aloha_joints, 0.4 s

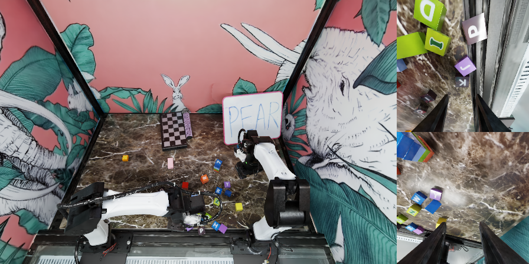R joints 2 91 68 -69 0 -22, 269 -293 105, -1 0 -100, 40 -92 -1, 59. L joints -75 101 68 -58 -2 20, 77 10 56, 1 3 -100, -99 12 -1, 48. Camera -111 -73 895, 62 1 -78, 1 -100 0
[-1.316, 1.770, 1.192, -1.008, -0.029, 0.353, 0.52, 0.035, 1.583, 1.193, -1.203, 0.002, -0.378, 0.63]

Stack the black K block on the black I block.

[-1.315, 1.773, 1.194, -0.993, -0.011, 0.373, 0.52, 0.035, 1.583, 1.193, -1.203, 0.002, -0.378, 0.64]
